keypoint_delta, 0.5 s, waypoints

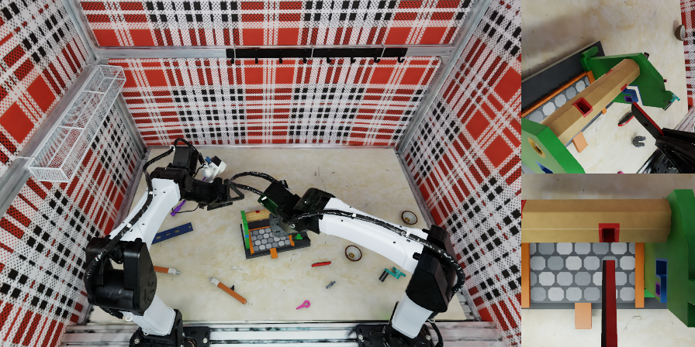R 71 716 394, -9 91 41, 98 0 21, 7. L -79 676 458, 77 61 19, 64 -75 -17, 53. Camera 886, 0 77 64, 100 0 0

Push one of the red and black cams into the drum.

R497508504508499505494499501 L500500500503497498497504499
